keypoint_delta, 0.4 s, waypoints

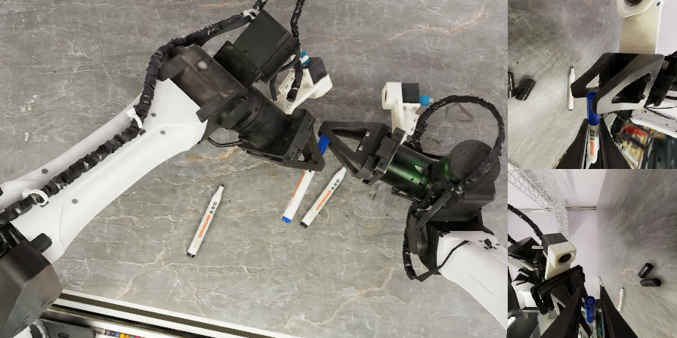R 113 628 134, -87 10 47, 8 99 -6, 24. L 86 622 92, 68 64 -37, 58 -77 -27, 13. Camera 748, 1 99 13, 100 -1 0

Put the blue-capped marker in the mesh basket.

R513499490497504493496495494 L497499503493512506508492499
